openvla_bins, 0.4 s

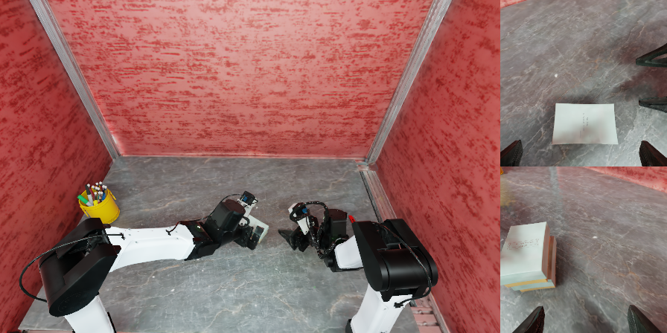R 127 200 866, -67 -15 72, 68 -51 53, 63. L -7 180 814, 46 0 89, 82 40 -42, 95. Camera 815, 0 -71 -71

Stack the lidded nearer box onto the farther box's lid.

128 128 128 128 128 128 170 127 129 126 128 128 128 255
